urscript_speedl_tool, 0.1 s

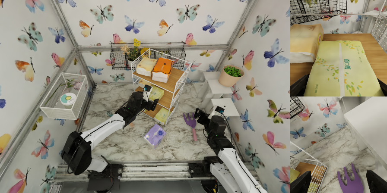R 373 682 418, 10 32 94, 88 41 -24, 89. L 33 604 490, 55 32 77, 81 0 -58, 89. Camera 878, -1 77 63, 100 1 0

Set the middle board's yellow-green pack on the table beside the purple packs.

speedl(in_tool([0.000, 0.000, 0.000, 0.00, 0.00, 0.00]), a=5) # right
rq_move(0) # right
speedl(in_tool([0.002, 0.003, -0.004, -0.02, 0.00, 0.02]), a=5) # left
rq_move(20) # left
